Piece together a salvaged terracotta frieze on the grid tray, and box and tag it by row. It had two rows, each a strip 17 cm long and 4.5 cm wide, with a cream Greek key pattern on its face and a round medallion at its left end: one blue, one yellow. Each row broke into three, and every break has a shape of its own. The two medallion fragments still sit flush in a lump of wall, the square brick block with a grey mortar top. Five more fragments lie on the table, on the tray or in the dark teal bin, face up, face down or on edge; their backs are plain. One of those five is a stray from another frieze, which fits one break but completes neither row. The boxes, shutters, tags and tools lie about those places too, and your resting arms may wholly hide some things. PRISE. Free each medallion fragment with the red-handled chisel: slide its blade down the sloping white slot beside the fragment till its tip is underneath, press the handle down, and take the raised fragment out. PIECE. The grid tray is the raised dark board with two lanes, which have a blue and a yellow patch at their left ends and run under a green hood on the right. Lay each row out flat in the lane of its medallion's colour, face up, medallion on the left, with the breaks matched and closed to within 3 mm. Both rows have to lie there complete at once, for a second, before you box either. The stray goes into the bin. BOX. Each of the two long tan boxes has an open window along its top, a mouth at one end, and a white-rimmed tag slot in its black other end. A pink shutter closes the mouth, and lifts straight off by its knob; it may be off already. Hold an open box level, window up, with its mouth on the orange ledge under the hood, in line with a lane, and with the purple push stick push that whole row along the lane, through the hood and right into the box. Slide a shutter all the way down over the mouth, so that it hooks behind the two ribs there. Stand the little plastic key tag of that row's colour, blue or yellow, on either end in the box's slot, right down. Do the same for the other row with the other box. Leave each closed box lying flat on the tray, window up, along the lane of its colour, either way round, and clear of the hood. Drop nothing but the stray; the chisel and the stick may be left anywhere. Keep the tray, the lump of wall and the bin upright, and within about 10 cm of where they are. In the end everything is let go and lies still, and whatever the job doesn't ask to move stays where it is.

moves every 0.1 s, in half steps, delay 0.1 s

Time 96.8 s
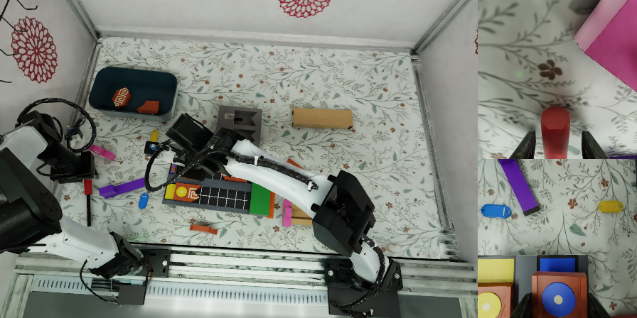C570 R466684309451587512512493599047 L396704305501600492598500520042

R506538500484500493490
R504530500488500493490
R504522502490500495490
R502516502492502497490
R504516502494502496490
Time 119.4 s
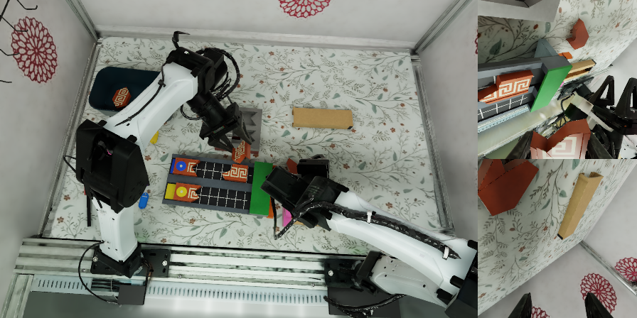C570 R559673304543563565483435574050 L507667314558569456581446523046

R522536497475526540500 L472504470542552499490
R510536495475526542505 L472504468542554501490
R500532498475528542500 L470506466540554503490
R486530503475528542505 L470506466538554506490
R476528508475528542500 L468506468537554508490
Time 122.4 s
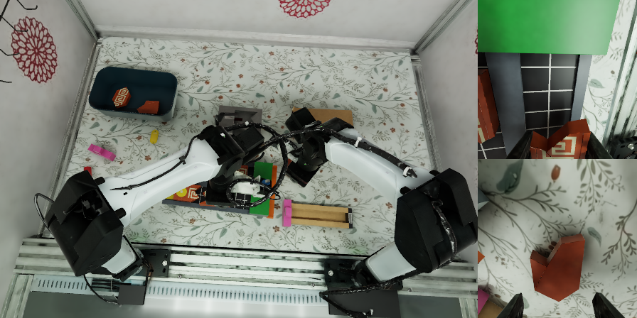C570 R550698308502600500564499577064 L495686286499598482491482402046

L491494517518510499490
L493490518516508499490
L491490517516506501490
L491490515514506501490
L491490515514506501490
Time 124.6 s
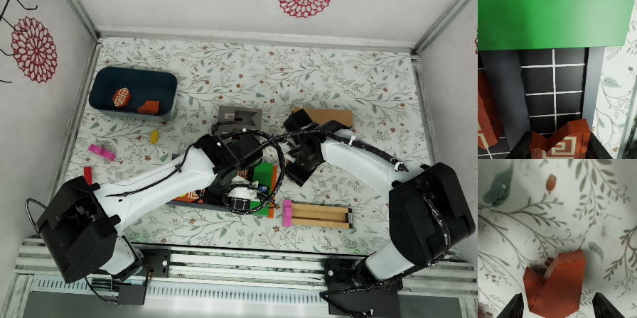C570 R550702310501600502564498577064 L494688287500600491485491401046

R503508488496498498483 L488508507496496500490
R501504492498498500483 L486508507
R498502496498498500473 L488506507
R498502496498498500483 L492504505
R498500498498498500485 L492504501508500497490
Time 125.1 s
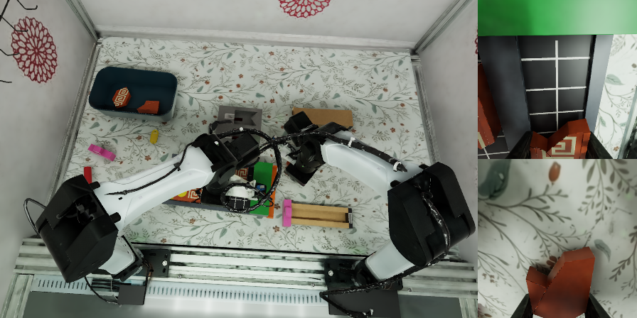C570 R550703308501600501564499577045 L492689288499599490486490401046

R498500498498498500485 L488506499520500497490
R498500498498500500485 L484502501520498497490
L480500507516496499490
L483500509506494502490
L480502505502494502490
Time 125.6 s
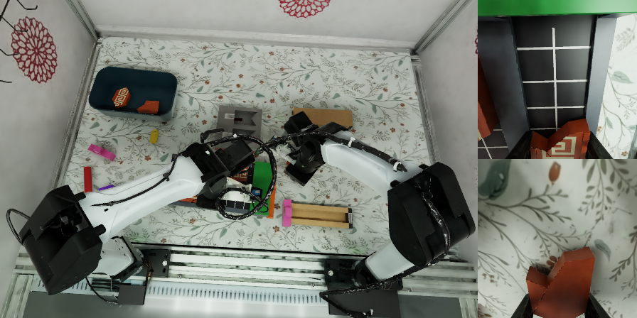C570 R550703308501600501564499577045 L490690288501600498485499401046

L478500503
L480498503
L484498503
L488498503
L490498503
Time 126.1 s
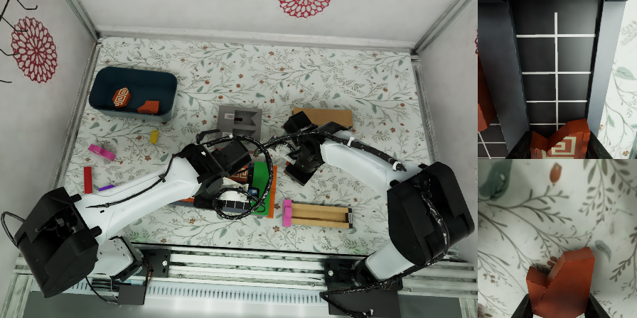C570 R550703308502600500564499577045 L488690288501600499486499401046

L492498503
L494498500500500500514
L496498498500500500514
L498498500500500500512
hold
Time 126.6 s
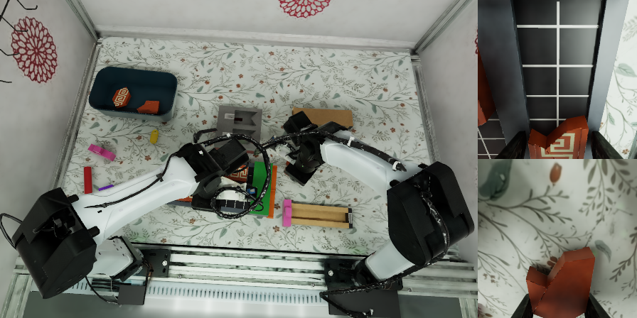C570 R550703308502600500564499577045 L487690288501600499487499401059

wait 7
R500488498 L502488502
R500474498 L502476502
R502462500 L502464502
R502450506 L502458502
R497436516509500509490 L504452506497498490500
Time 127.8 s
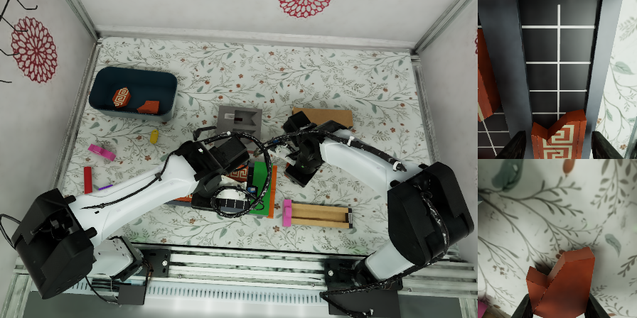C570 R550702306502600496564502577045 L487687289501600499487499401059

R493422518511500517490 L507446512495496480500
R481414523514500533490 L511448519488492469500
R474412526517498543490 L520454523485490459500
R470418528517498549490 L526462522481492453500
R464424526517496553490 L533464522481492449500
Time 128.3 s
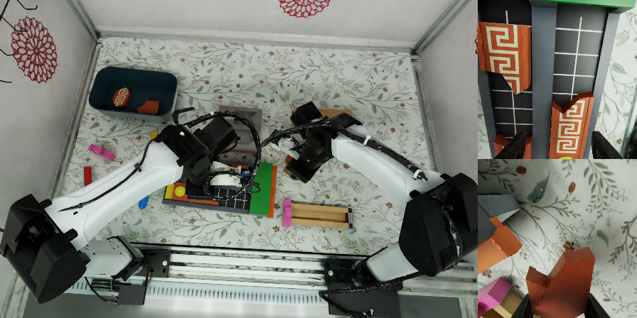C570 R547691307485599497564512576045 L486679294515599494496494400059

R458430529520494555490 L544462525484494443500
R456432529522494557490 L548458529486494441500
R456436529522494559490 L550456531486494439500
R456440527522494559490 L550456531486494439500
R456438529522494559490 L550456533486494439500
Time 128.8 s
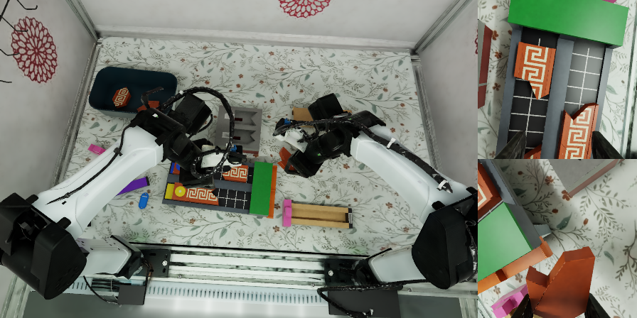C570 R540684309456590498558529576045 L489675300543589487503484401059

R454436529524494561490 L550458535484494439500
R454430531526494560490 L548460535484494439500
R456428531528496562490 L548458537484492437500
R456424531528496562490 L548454537484492437500
R456422531528496562490 L546456535482492437500
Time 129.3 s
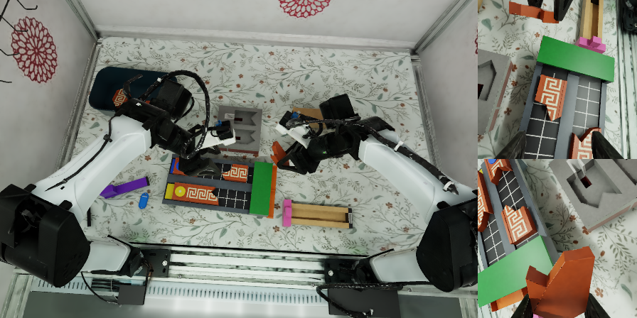C570 R534679311431572501546544577045 L494669307569571486506475403059

R456418533526496564490 L542460531480492437505
R456416533526498564490 L538462530480490437505
R458416531526498564490 L536460530478490437500
R460416531528498564490 L536456534480492437500
R460416531528498564490 L535454538482492437500
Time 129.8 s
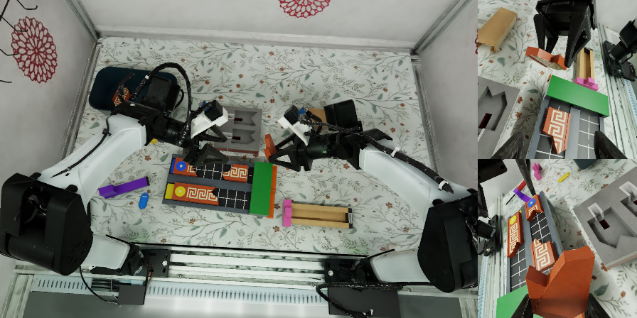C570 R526674313411546503531554578045 L498665314589545488506463407063

R460416529530496564490 L533452538482492437500
R460420529530496562490 L530450534484494441500
R464424526530496556490 L528448532490496445500
R471426520531496544490 L522448527497500456500
R475424514533498538490 L521452517500504464500
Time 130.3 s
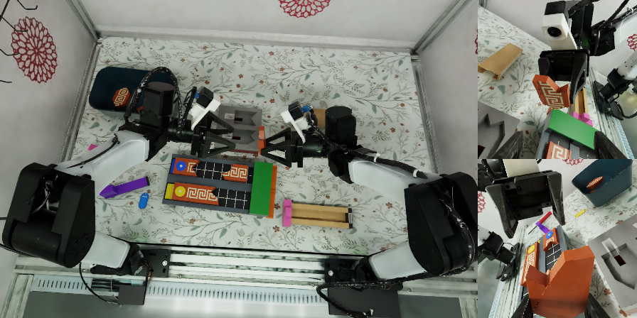C570 R520671317402518505515560579045 L503662320598518495504450413063

R481428509530500530490 L522456507502506470500
R484434507530500524490 L522460501504506476500
R490444507525502520490 L520468495507506480500
R490452507523504517490 L521476491507506484500
R488458507521504515490 L523482488505506488500
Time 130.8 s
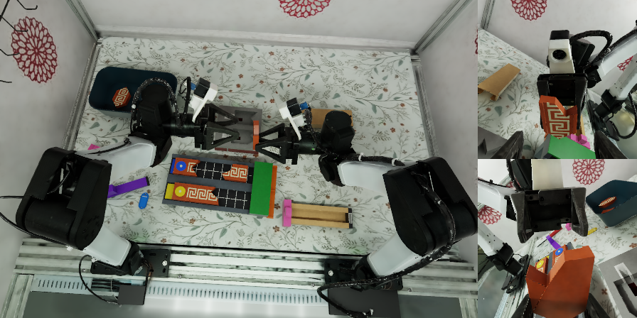C570 R516666318400507504507558581045 L505657324600505497499448414063

R488460507521504513490 L519488489505506490500
R495462508521506511490 L513492491505504492500
R501462512521508511490 L510496493504502494500
R503460514523508509490 L508498493504502496500
R503464514523508509490 L507500491
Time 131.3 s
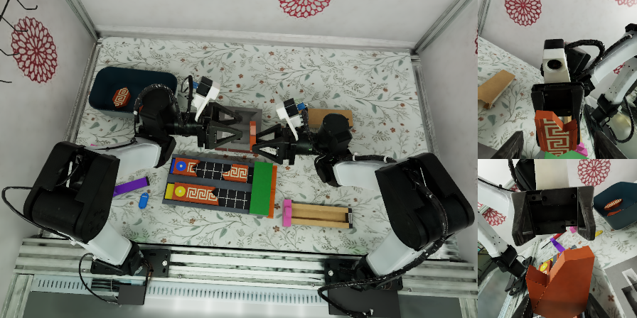C570 R514665317400504502504558582045 L507655323600501495497448414063

R503466512521510509490 L507502490
R503466512518508507490 L505502492
R503472510516506505490 L504500496
R504480506510506503490
R502482504508504503490
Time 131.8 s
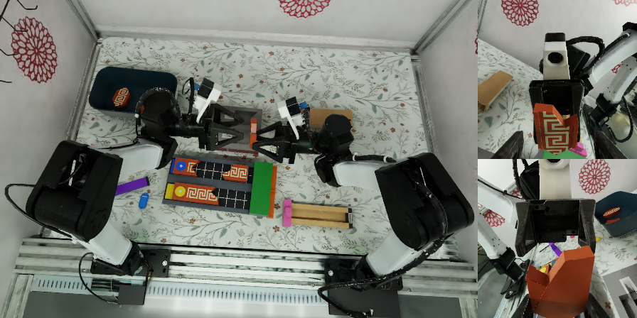C570 R514663318400502504505553585045 L508656322600500494495450414063

R502486502506502502490
R502488498
R502492498
hold
R500504500
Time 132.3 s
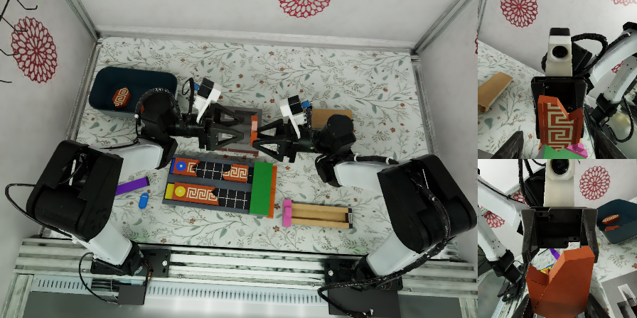C570 R514660318400500505505550587045 L508655322600500494495450413063

R500508500
R500508500
R500508500
R500506500
R500506498
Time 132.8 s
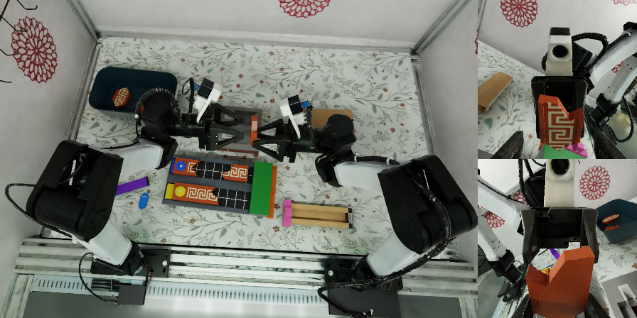C570 R514661318400501505505550586045 L508655322600500494495450413063

R500504498
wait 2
L510502499
L518500497502500502500
L524500498
L516496503
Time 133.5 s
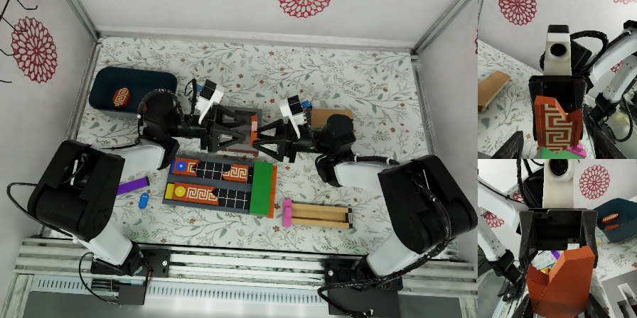C570 R514661318400501505505550586045 L510656321600501492494449414063

L514492507506496500500
L515488511506496500500
L519486509508496499500
L521486509508496499500
L515486509508496499500
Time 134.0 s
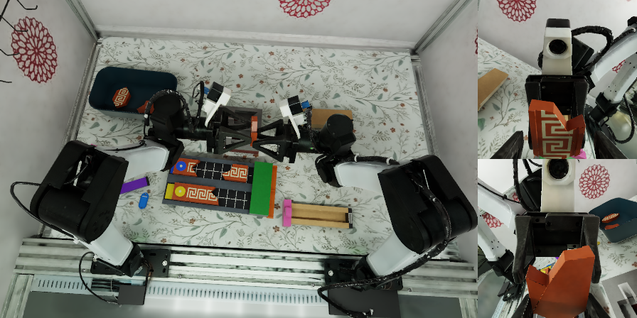C570 R515661318400501505505551586045 L513657320600502492495449414063

L509486511506496500500
L505484512506496498500
L503484512508496497500
L503482510508498497500
L503482508508498497500
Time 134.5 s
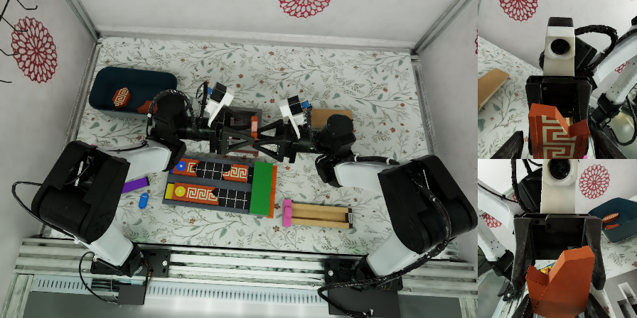C570 R515661318400501505505551586045 L514657320600503493496449414063

L502484506508498497500
L500490504504498498467
L500492502504500498467
L500492500504500498481
L500494500502500500485
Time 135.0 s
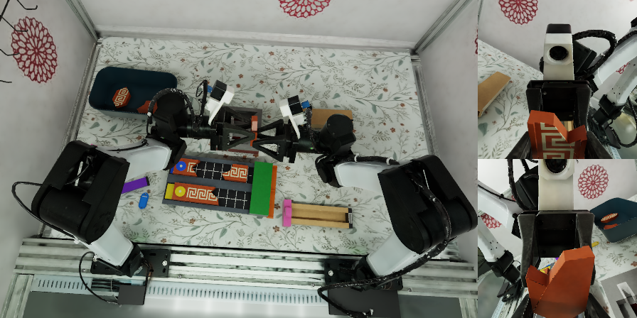C570 R515661318400501506506551586045 L514656321600502494496450413046

L500494500502500500485
L500494500502500500485
L500494502
L500494500
L500494500
L498496500
L498496500
L498496500
L498496500
hold
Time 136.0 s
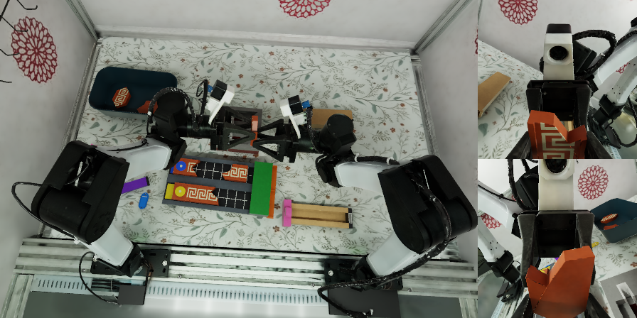C570 R515661318400501506506550586045 L514656321600502494496451413046

hold
hold
R500502500500500500517
R500502500500500500518
R500502500500500500514
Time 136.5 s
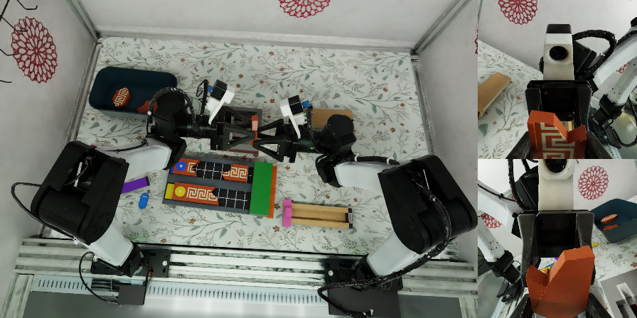C570 R515661318400501506506550586054 L514656321600502494496451413046

hold
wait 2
R514502503 L492504503
R528502504 L482504505
R536502502 L468510500503502510490
R542502499 L456518497505506520490
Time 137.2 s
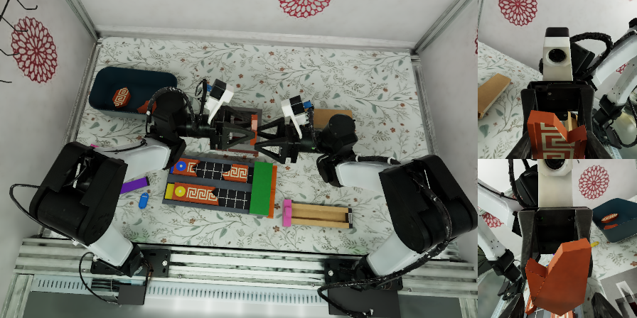C570 R517661319400501506506551586062 L513655322600503495497452412046

R550504503504498496500 L459526485508512534490
R561508508507496490500 L468536476509518542490
R568516522511494481500 L476554464503522548490
R570522530514490473500 L473574456497522552490
R552520525512488475500 L471574454493518547490
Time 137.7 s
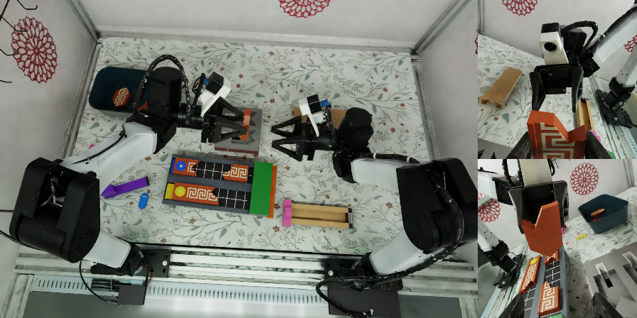C570 R529664324401508508511545589062 L509654323597522492500464407046

R555536518508486471506 L471574452493518551490
R565550514506484466506 L473578448491518553490
R561544508502486472500 L479572455489516543490
R571554511502486466500 L477572455489516545490
R581564511502486462500 L477570455491516547490
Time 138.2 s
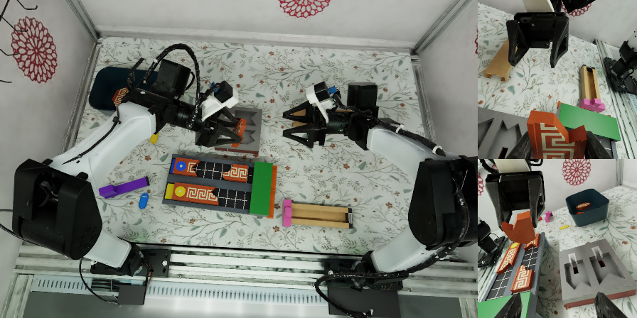C570 R537667332402521506513533594067 L505660319588546487501471404046

R566552498498488468500 L480558463490514539490
R568550498500486466505 L478554463493514541490
R566548494498486464505 L475558462493514545490
R564546500500486464505 L473562462495516550490
R564546502500488466500 L471564460496518554490
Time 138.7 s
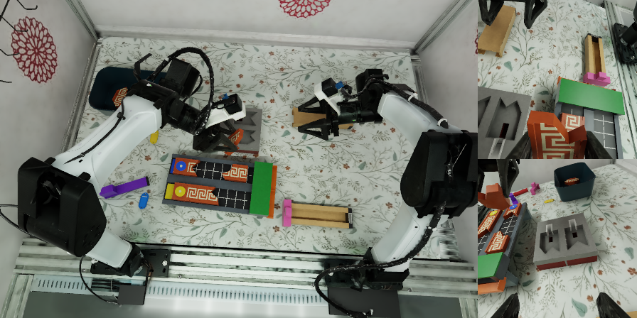C570 R550676340409541505514520597072 L503665316573566485500478402046

R562542504498488466500 L467564460496518558490
R561542506498490468500 L465566460496516560490
R557538506496490470500 L461564458498516560490
R554536504496492472500 L459564459498514560490
R552534505494492472505 L457562461498514560490
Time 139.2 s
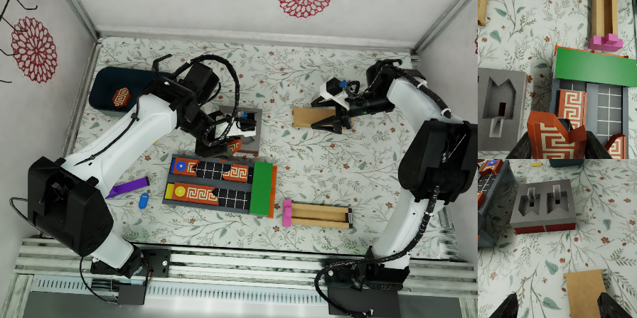C570 R561683347418557505512508599073 L500671313548587486495487401046

R550532503494494474505 L458560465498514562490
R548530503494494476500 L456560465498514562490
R546530499493494478500 L454558465500514562490
R544528499493496480500 L452558465498510558490
R540528497491496481500 L454554469498508554490
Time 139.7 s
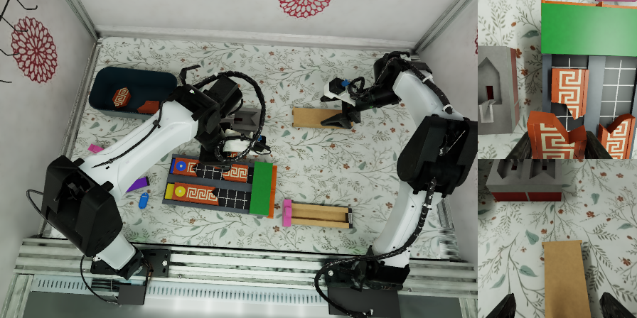C570 R570688353428569507509499600077 L497678309519598492488494401046

R536526494491496483500 L458550473495504544490
R532522494491496485500 L460546475492502539490
R523518486489498491500 L464540476490498531490
R519518485488498493500 L466536474488498525490
R517516483488498495500 L470532472483496521490
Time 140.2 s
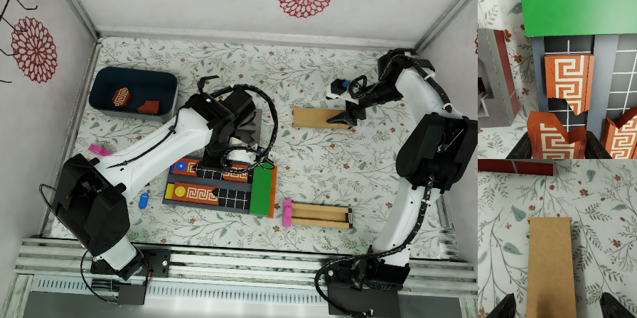C570 R575691356434575509507495600077 L495681309505600497484498401046

R515518485488500495500 L472530470483496519490
R511514481486500497500 L472530470481496517490
R511514483488500497500 L474530470483496517490
R511516485488500497500 L476526471483498515490
R511516487488500497500 L480518475489498511490
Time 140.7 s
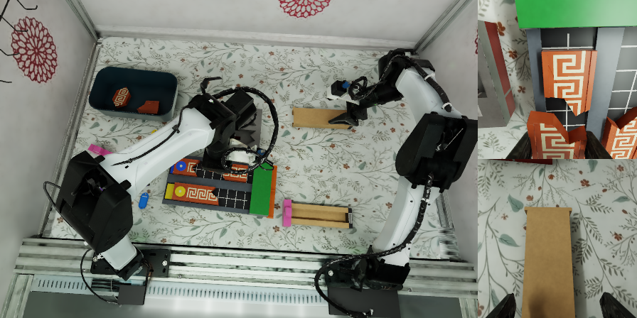C570 R577693356436577508506494600077 L493684308501600494486494401046

R509512487488500497500 L487510483492498507490
R507508486488500499500 L493504490
R505504484488500501500
R505504482488502501500
R505504480488502501500
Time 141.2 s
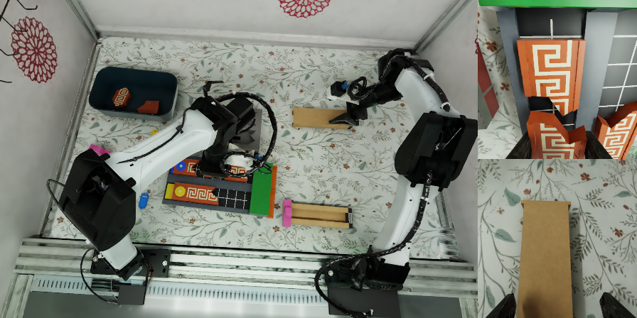C570 R578694357437577508505493600077 L491685306498599490487490401046

R503504480486502501500
R503504480486502501500
R501504482488502501500
R499502488492500501500
R499500492
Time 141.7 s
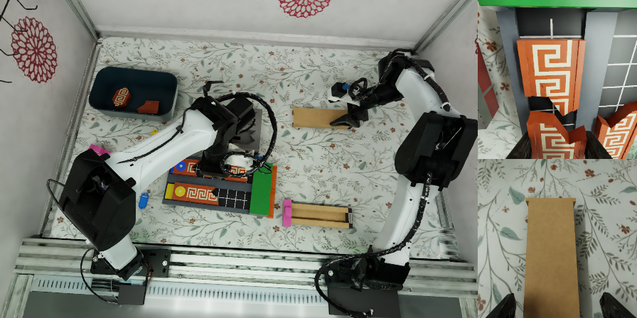C570 R578695355437578506506498600077 L491685306498599490487490401046

hold
hold
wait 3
R500510502 L500506504
R498520500 L498514504500498498490
R496530500 L498522504
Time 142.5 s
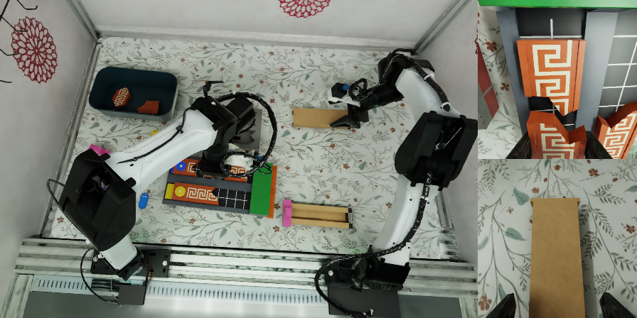C570 R578695354437578504506499600077 L491685306498599490487490401046

R492538499500498502500 L498526504
R492542497 L502518506
R492544499 L505512508
R494532498 L505506508
R494520500 L502506506
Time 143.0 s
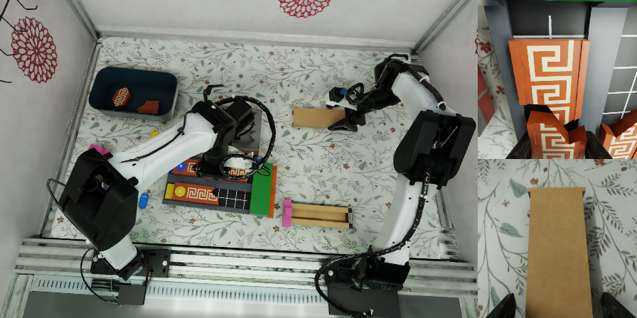C570 R578701354437578503506501600077 L491688305498600491487490401046

R494510500 L496506506
R494508498 L493506509
R494508498 L489506511
R494508496 L485506511
R494504498502498502481 L489506509
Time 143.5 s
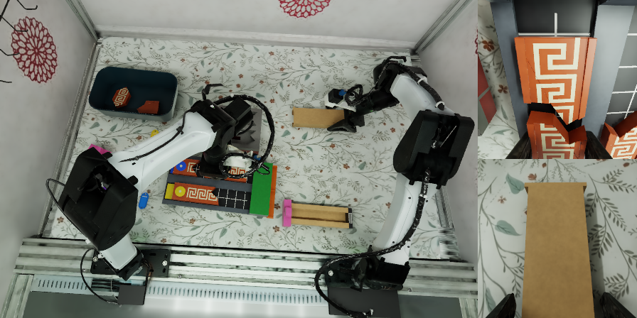C570 R578702354437578504506500600077 L490688306498600491488490401046

R496502500502498502481 L492504507
R496498502502498502470 L492506503512502497490
R496496502502500502480 L486508499524502496490
R496496502500500502485 L482502501522500497490
R496496502500500502485 L476500508516498499490
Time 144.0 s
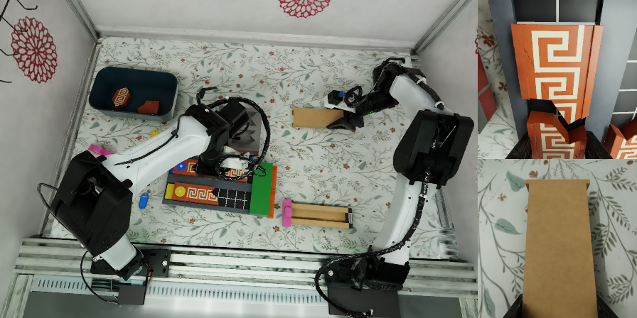C570 R578703354437578504505500600056 L488689306501600498487498401046

R496496502500500502485 L480498507506498502490
R496496502 L478498505
R496496502 L474498506
R496496502 L474498506
R496496502 L476498506
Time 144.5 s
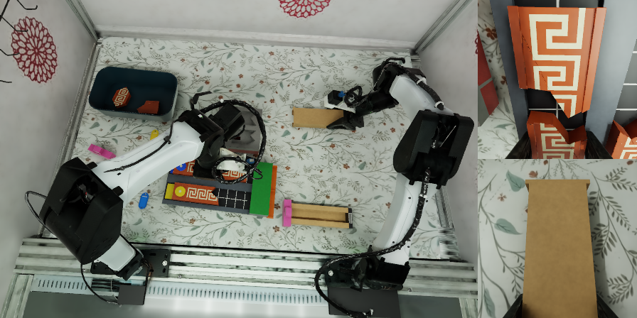C570 R578703354437578504505500600056 L487689306501600499488499401046

R496496502 L482498503
R496496502 L484498503
R496498502 L484498503
R496498500 L484498503502500502514
L488498503502500502514
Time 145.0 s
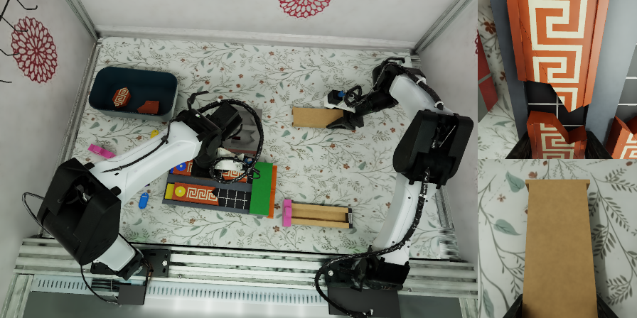C570 R578703354437577504505499600056 L486690307501600499488499401047

L494498502502500502512
L502492504
L504492504
L506492504
L506492502
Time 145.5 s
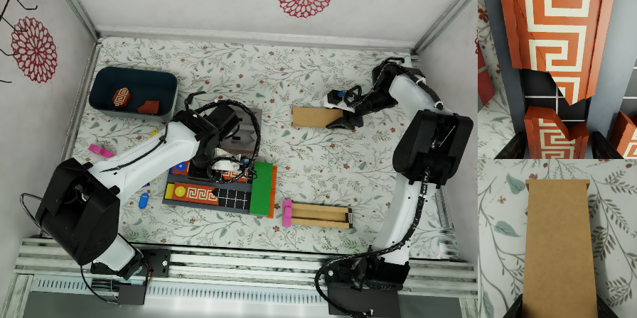C570 R577703354436577504505499600056 L484690307499600499488499401059

L506494502
L506494502
L504496504
L504496504
L504496504
hold
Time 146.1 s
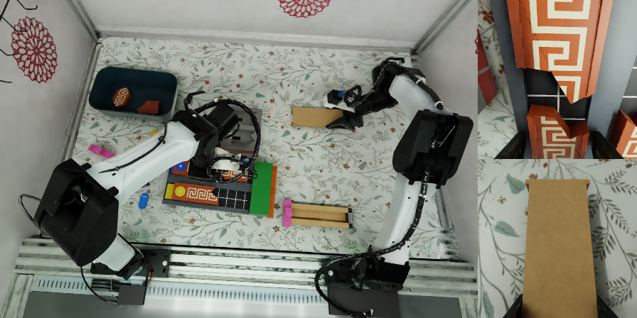C570 R577703354436577504505499600056 L484689307500600500488500401059

hold
hold
hold
R500484500 L500490498
R502470500 L500478498
R500456498 L500468500
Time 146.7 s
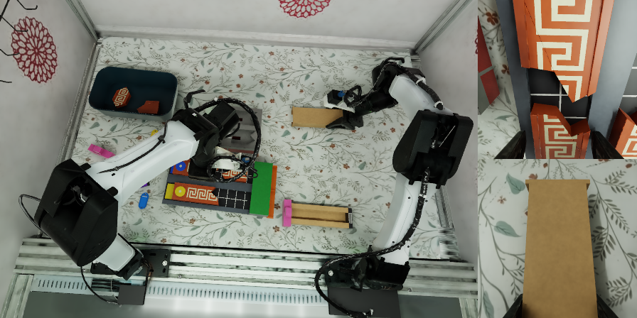C570 R577702354436577503505500600056 L484688307499600500488500401059

R500442500 L498464498
R494430494492506503490 L506458498505504492500
R487416487482512505490 L516454499511510485500
R479416479473518510490 L528458504521516477500
R470422472463522514490 L539466510524520470500
